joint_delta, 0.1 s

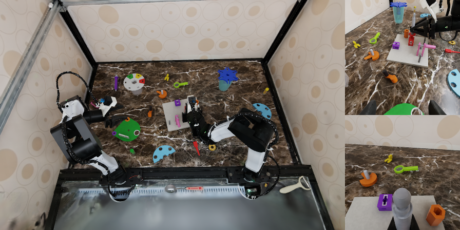R joints 53 107 37 50 40 14, 347 -31 100, 94 18 -27, 19 -98 -1, 14. L joints 32 92 60 -78 66 112, 266 287 179, 35 -85 -39, -92 -38 1, 62. Camera -150 43 923, 47 1 -88, -2 -100 -2

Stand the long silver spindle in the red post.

R502512497512503497486 L500500500500500500499
